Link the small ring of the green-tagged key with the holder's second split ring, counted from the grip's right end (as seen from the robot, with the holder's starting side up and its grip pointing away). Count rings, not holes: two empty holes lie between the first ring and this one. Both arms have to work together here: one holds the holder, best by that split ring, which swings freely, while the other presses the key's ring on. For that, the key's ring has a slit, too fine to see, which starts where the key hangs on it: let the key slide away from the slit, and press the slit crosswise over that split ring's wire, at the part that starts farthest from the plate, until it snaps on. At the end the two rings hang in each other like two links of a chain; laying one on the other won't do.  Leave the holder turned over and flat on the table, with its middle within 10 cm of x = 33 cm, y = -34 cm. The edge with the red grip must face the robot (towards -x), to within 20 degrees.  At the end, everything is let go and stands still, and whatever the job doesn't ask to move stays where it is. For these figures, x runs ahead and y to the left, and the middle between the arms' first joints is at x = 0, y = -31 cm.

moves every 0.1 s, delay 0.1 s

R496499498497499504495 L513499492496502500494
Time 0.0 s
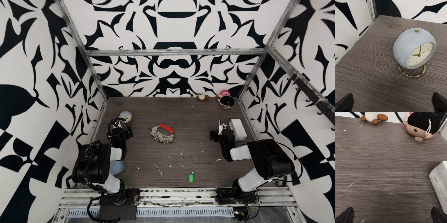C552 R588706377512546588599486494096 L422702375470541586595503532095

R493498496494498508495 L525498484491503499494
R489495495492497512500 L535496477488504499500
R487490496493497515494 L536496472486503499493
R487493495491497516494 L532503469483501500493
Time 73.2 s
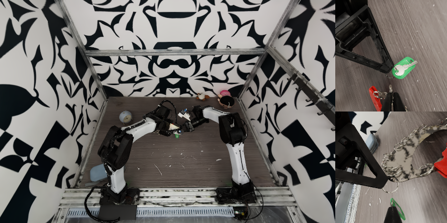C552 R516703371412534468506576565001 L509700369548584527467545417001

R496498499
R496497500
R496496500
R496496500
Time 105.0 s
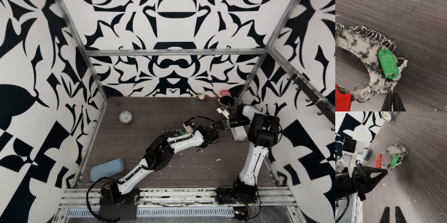C552 R570691373406534499527575560009 L532708361471578556590503543001

L509513508
L509510507
L508507507
L508508507
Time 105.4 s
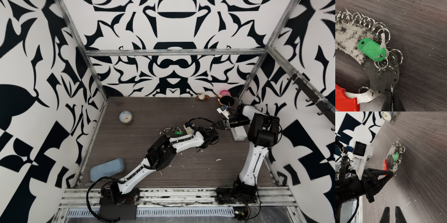C552 R570691373406534499527575560009 L533713362471578555590503542001

L508508507
L508509507
L508509507
L507507507
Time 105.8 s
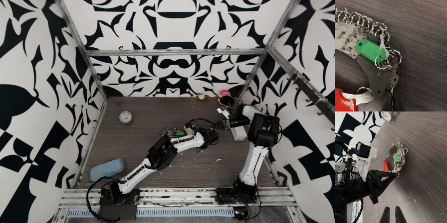C552 R570691373406534499527575560009 L534715362471578555590503542001

L507504507
L506501506
L506500506
L505500506
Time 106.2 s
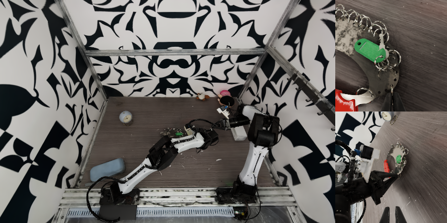C552 R570691373406534499527575560009 L534717362471578555590503542001

L505500506
L504500505
L503501503
L502501501
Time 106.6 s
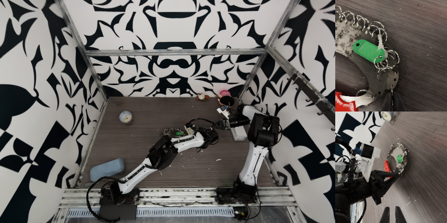C552 R570691373406534499527575560009 L535716364473578556591502542001

hold
hold
hold
hold
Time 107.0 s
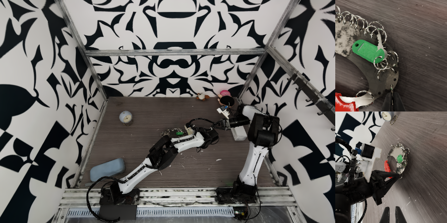C552 R570691373406534499527575560009 L535717364473579556591501542001

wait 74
L500500500501498498500
L500501500502497497500
L500501500503495495500
L499501500504495494500
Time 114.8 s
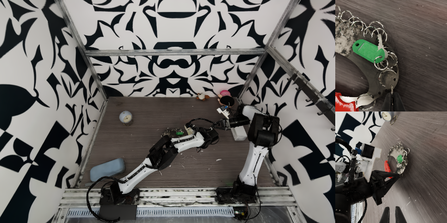C552 R570691373406534499527575560009 L535717364473579556590500543001

L499501500504494493500
L499502500504494492500
L500502499504494491500
L500503499504493490500
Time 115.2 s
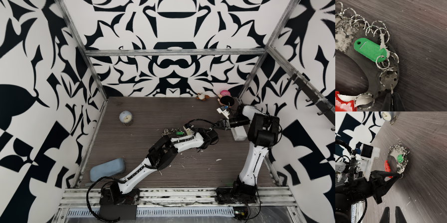C552 R570691373406534499527575560009 L535717364474577558588494547001

L501503499504493490500
L501503499505492489500
L501503499503494491514
L501503499502496494508
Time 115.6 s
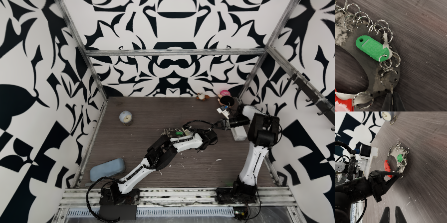C552 R570691373406534499527575560009 L535717365476577560584486553002

L501502499501498496505
L503499500501499496500
L501499500501499497500
hold
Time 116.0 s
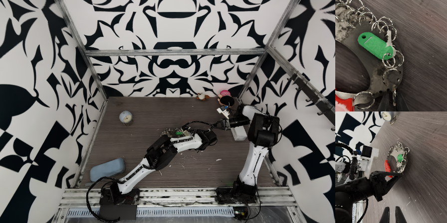C552 R570691373406534499527575560009 L534718364476577559582484555008

L502498500
L502496501501500498506
L502494501501500498506
L501495501
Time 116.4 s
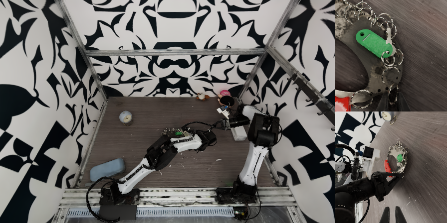C552 R570691373406534499527575560009 L534719364476577559582483555011

L501494501
L501493501
L501493500
L502490497
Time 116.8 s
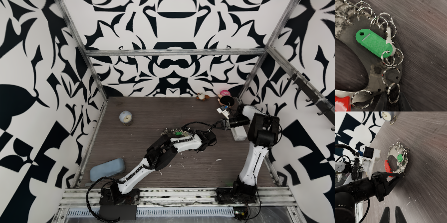C552 R570691373406534499527575560009 L534719364477577559582482555013

L503488494
L503487491
L504486488
L504485489499505502500
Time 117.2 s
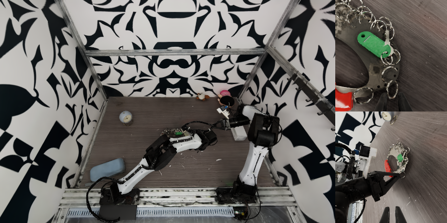C552 R570691373406534499527575560009 L535716363478577560581481555013

L503484492498508503500
L501484494498511503500
L499487494497513505500
L498491496496518506500
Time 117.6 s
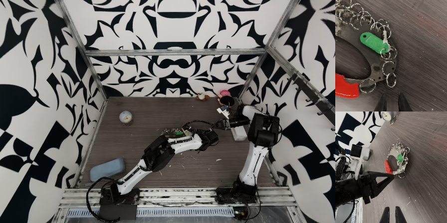C552 R570691373406534499527575560009 L535711361480577560584482551013

L499493499496522506500
L498494502495526507500
L500494505496527506500
L500496511496528506500
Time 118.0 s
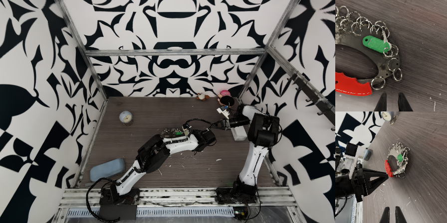C552 R570691373406534499527575560009 L533708358487580559594490534013

L498499514496528506500
L498500515496529506500
L499500514496529506500
L500499514496529505505
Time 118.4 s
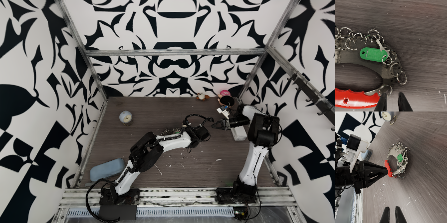C552 R570691373406534499527575560009 L530708361496583556599498510013

L501499514496530504505
L500499513496530504505
L500499513496530505500
L500499512497530504500
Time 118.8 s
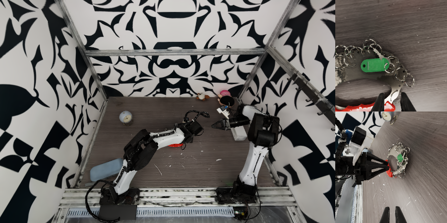C552 R570691373406534499527575560009 L527708364505586550599503485019

L500499512497530504500
L499498511497530504500
L499498512497530504500
L500498511497530504500
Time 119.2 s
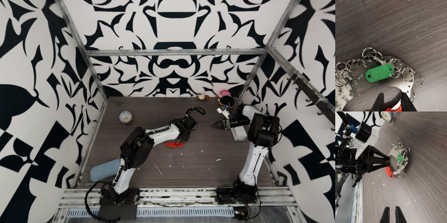C552 R570691373406534499527575560009 L524708367512589543591507460020

L500497511497530504500
L502496510496530504505
L503497509496530504505
L504502507496530504500
